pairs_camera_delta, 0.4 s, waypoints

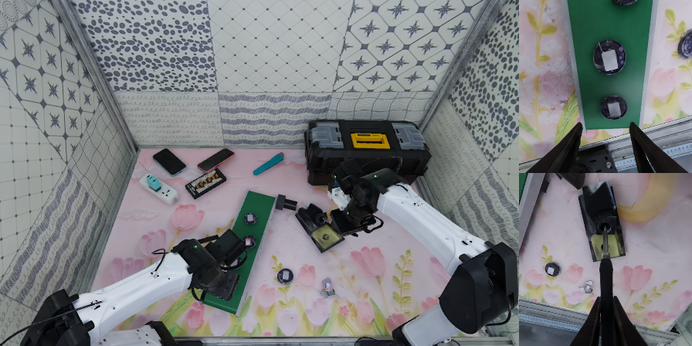R 236 159 817, -5 54 84, 95 -23 21, 14. L -108 303 789, 5 51 86, 94 27 -22, 60. Camera 887, 0 -64 -77

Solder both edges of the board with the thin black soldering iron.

R: position x=-94 y=+116 z=-81 rotation rx=-3.7 ry=-2.4 rz=-0.6 grip=-14 | L: position x=+0 y=+0 z=+0 grip=-1
